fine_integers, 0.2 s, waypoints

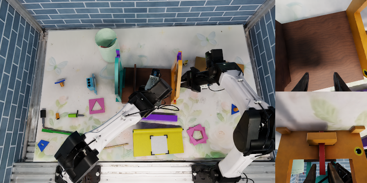R 403 -164 83, 5 70 -71, -100 6 0, 19. L 360 -30 92, 48 -14 -87, -27 -96 0, 43. Camera 154 18 868, 26 2 -97, -1 -100 -2
40270,-16425,8252,-17013,18020,6984,1949,36033,-2996,9200,29395,-3994,7855,4348

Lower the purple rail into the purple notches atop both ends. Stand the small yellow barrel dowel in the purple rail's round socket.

40300,-17422,9607,-17104,17807,6823,4194,35580,-2906,9164,29368,-5014,7551,4412
